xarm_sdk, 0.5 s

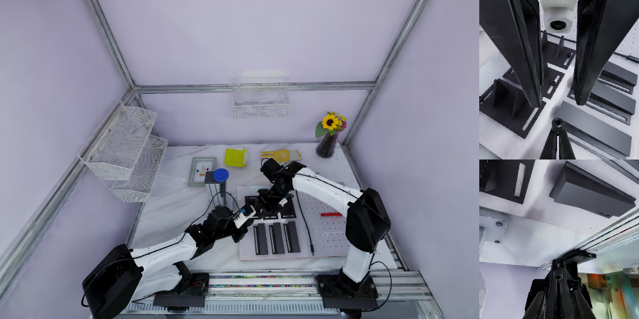R 220 14 153, -31 54 -79, -87 -50 0, 23. L 202 47 116, 42 -75 -51, -87 -49 0, 3. Camera -117 64 879, 65 3 -76, 2 -100 -3
right.set_servo_cartesian([219.6, 13.9, 152.7, 179.6, 38.2, -60.5])
right.set_gripper_position(204)
left.set_servo_cartesian([201.6, 46.8, 115.8, 179.6, -59.1, -60.1])
left.set_gripper_position(28)

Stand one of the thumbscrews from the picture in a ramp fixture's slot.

right.set_servo_cartesian([215.9, 20.9, 135.4, 179.0, 37.8, -60.9])
right.set_gripper_position(206)
left.set_servo_cartesian([201.4, 46.9, 115.5, 179.6, -59.0, -60.1])
left.set_gripper_position(0)
